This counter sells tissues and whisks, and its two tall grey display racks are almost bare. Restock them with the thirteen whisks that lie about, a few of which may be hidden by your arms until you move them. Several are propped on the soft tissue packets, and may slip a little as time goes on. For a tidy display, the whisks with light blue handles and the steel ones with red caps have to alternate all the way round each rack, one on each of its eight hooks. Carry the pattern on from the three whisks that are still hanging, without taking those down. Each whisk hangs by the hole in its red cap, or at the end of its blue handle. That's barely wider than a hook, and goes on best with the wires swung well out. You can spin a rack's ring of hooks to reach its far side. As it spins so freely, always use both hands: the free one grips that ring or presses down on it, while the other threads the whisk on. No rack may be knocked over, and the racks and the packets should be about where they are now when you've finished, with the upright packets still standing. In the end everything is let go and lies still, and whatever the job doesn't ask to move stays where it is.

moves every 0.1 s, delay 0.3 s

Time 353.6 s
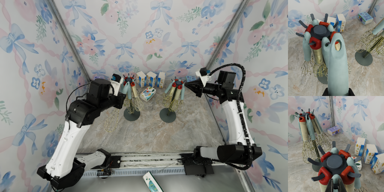C553 R561629365417527548552507585006 L475626344540558571590491457024

L518491500507493497490
L517493504507492497490
L522494505507493497490
L530494503508495496490
L522494504507495496490
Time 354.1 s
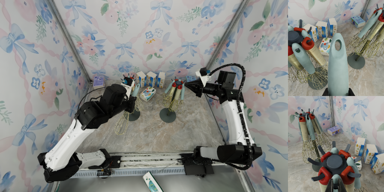C553 R561629365417527548552507585006 L489625339543554573589492454024

L521494504507494496490
L524492504507494495490
L531492502508495495490
L523492503507496496490
L522490504507495495490
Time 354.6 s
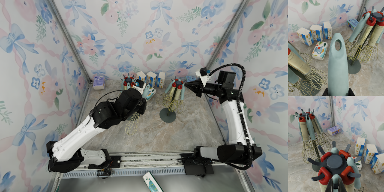C553 R561629365417527548552507585006 L501627339544551574588493453024

L524487503508496494490
L531487502508496493490
L524486502507497494490
L524485504507496493490
L525483504507496493490
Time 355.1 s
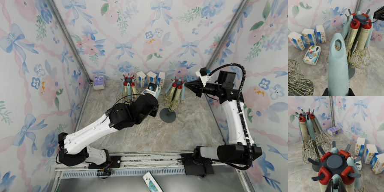C553 R561629365417527548552507585006 L518629337546548575587494451024

L532482503508497492490
L524485503507497493490
L520488509506497494490
L517487513506497494490
L518486514507497494490
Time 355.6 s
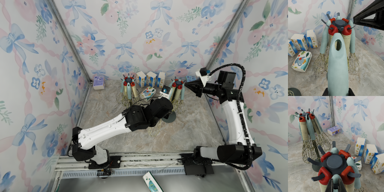C553 R561629365417527548552507585006 L533631336549544575585494448024

L516488512506498495490
L510487510506498496490
L503485512506497496490
L498485514505497496490
L495486515505497496490
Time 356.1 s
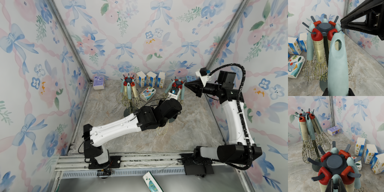C553 R561629365417527548552507585006 L542633339551541576585493447024

L494488517504497497490
L494491516504498498490
L495494515503498499490
L496496513503498499490
L496496510503498499490
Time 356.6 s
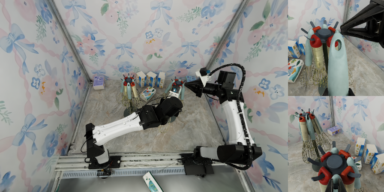C553 R561629365417527548552507585006 L545632342551538577585492448024

L496495508503498499490
L495495507
L494496507
L494497507
L494497507
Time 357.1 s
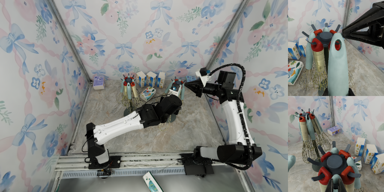C553 R561629365417527548552507585006 L545632344552537577585491448024

L494497506
L495496503
L496495501
L496495500
L496496500
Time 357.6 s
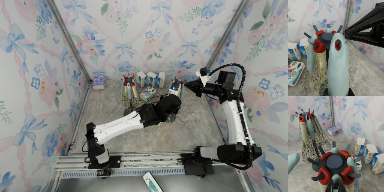C553 R561629365417527548552507585006 L545632345551536578585492448024

L496496500
L496496499
L497495499
L497495499
L498497499
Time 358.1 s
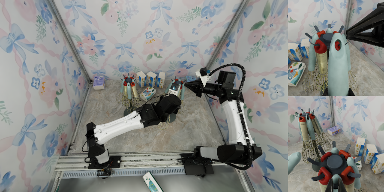C553 R561629365417527548552507585006 L544632346550536579586493449024

hold
hold
hold
hold
L498502503499500501490
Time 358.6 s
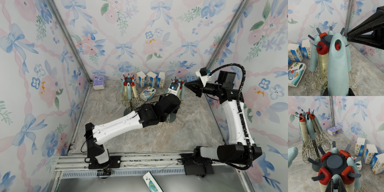C553 R561629365417527548552507585006 L543631346550535579586492449024

L495504505499499501490
L495505506
L497506504
L501506504499500502490
L503507504
L504508505499500502490
L505511506498500503490
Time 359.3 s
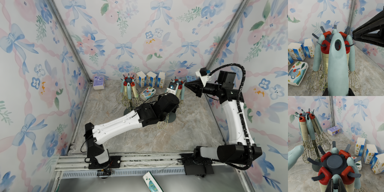C553 R561629365417527548552507585006 L542632347548536580587493451024

L507512505498500503490
L508514506498500504490
L510517507498500504490
L510517507498500504490
L508514506498500503490
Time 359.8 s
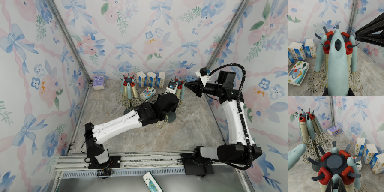C553 R561629365417527548552507585006 L541633348547536580587493451024

L507510504498500503490
L507510503498500503490
L507510503498500503490
L507510503498500503490
L506511503498500503490
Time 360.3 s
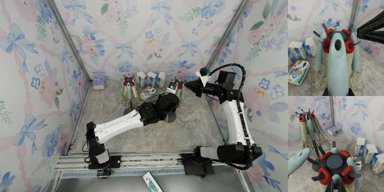C553 R561629365417527548552507585006 L542634349546537580588494452024

L504512502498501503490
L501508501
hold
L500497498
L500497498
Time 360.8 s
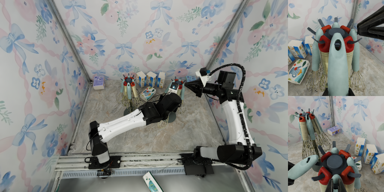C553 R561629365417527549552507585006 L544638351545540580588497452024

L499497498
L499497498
L499497498
L499497498
L499496498
L499495499
L500495499
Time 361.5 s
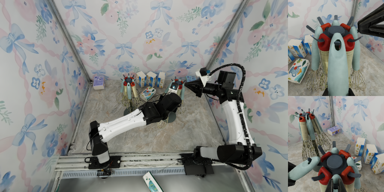C553 R561629365417527549552507585006 L544638351545541579588497452024

L500495499
L500496500
L500497500
L500497500
hold
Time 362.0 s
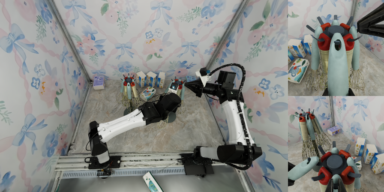C553 R561629365417527548552507585006 L544638350546541579587496451024

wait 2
L501502502504501496490
L502505504508503492490
L503508507513504489490
L506505511516505487490
L509506512518503488490
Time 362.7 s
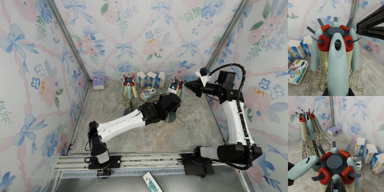C553 R561629365417527548552507585006 L544637350547539579587495451024

L510506513520501489490
L509505514520500490490
L509504514520500490490
L508502511515500493517
L507501509510500495517
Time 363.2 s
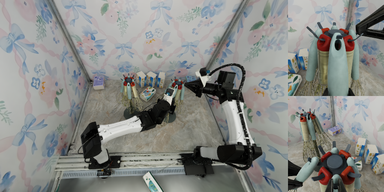C553 R560629365416526548551507586006 L544642353555514583584492446024

L505499506505499498515
L505504505
L505513505500500503500
L506515505500500504500
R499500501 L498515493499500504500
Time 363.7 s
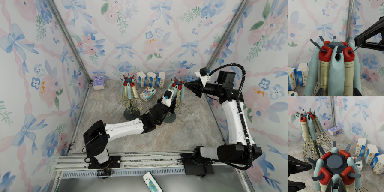C553 R560629365416526548551507586006 L545639354554496584583492445040

R498500503500499500495 L490514479499500504500
R497500504 L481509466
R497500504 L475495458
R496500505500498500495 L473484459501500497500
R497500505 L472485462501498497500
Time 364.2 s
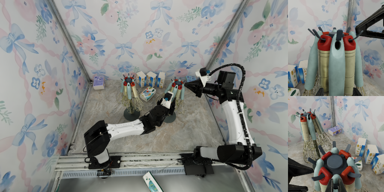C553 R560629365416526548551507586006 L544646353555499584584495445040

R497500504 L473492462
R497500503 L477498468
R499500501 L479499473
R500500500500501500495 L479499477
R500500500500501500514 L484501484
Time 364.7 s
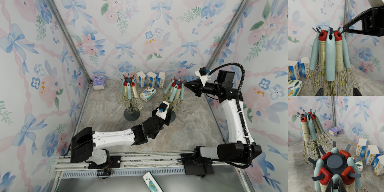C553 R560629366416526547550507586006 L537643336556497582582495443040

R500500500500501500513 L490501490
R500500499500501500510 L493501497
R499493497 L495502498
R498490496504499501500 L496502498
R498489496504498501500 L496502497
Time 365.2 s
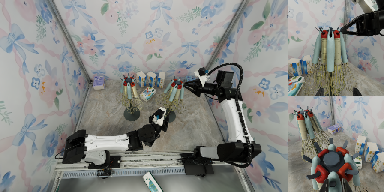C553 R561632367417529548552509585017 L532642329555496583583494445040

R498489496504498501500 L496501498
R498489496504498501500 L497501498
R499480486508498500500 L500501498
R499471476511498500500 L501502499
R511470469511500500500 L501503499
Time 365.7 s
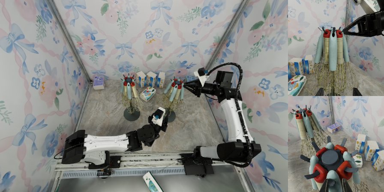C553 R561632367417529548552510585017 L531642329554496584584494446040

R524476468508502500500
R530484471504503500500
R529495475500505500522
R523502476498505501522
R519504477497506501512
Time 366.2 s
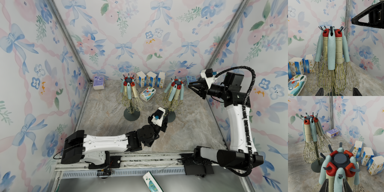C553 R563624360417524551553501585017 L531642328554497584584495446040

R514503479498505501500
R510503483498504501500
R509503487498503501500
R508503490498503501500
R508502491498502501500
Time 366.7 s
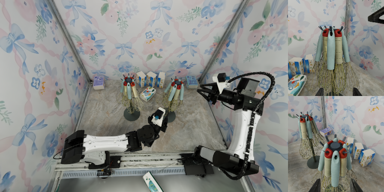C553 R575622352424523561562499578039 L531642328554497584584495446040

R507501491499502501500
R506500490500502501500
R506501491499502502500
R504500492
R502500494
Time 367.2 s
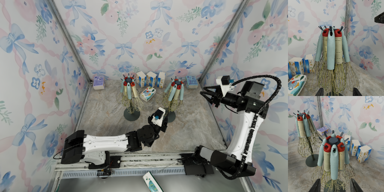C553 R578623349427524564566500575039 L531642328554497584584495446040

R500499496
R500499498
hold
hold
hold
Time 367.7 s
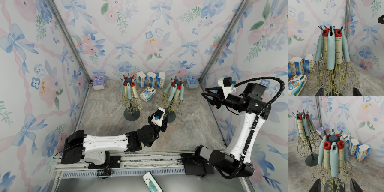C553 R580623347428524565567500574039 L531642328554497584584495446040

hold
hold
hold
hold
hold
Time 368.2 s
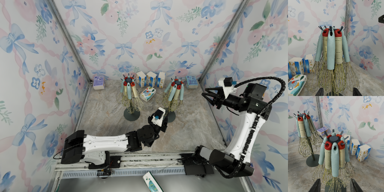C553 R580623347428524565567501574039 L531642328554497584584495446040

hold
hold
hold
hold
hold
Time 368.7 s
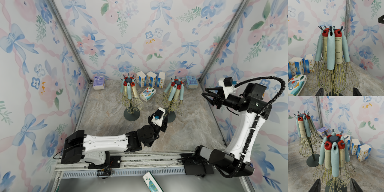C553 R580623347428524565567502574039 L531643328554497584584495446040

hold
hold
hold
hold
hold
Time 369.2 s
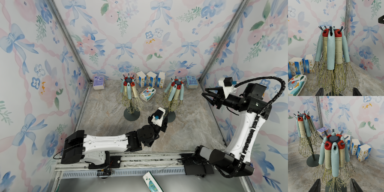C553 R580623347428524565567501574039 L531642328554497584584495446040

hold
hold
hold
hold
hold
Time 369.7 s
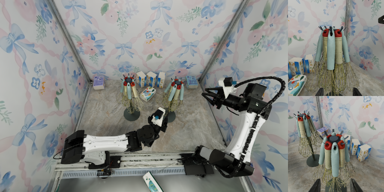C553 R580623347428524565567501574039 L531642328554497584584495446040

done
